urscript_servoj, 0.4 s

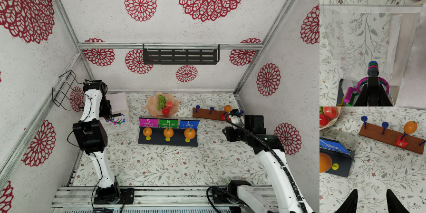R joints -2 56 57 -54 -8 -8, 267 -291 220, 63 11 -77, 17 -99 0, 43. L joints 11 120 118 -87 1 -94, 396 382 168, 3 1 -100, 97 24 3, 14. Camera -115 75 894, 63 -1 -78, 0 -100 0
servoj([-0.0384, 0.9828, 1.0000, -0.9425, -0.1374, -0.1474]) # right
rq_move(137) # right
servoj([0.1876, 2.0935, 2.0591, -1.5188, 0.0152, -1.6357]) # left
rq_move(217) # left

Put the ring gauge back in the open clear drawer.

rq_move(135) # right
servoj([0.1850, 2.1142, 1.9725, -1.4213, 0.0212, -1.6385]) # left
rq_move(255) # left
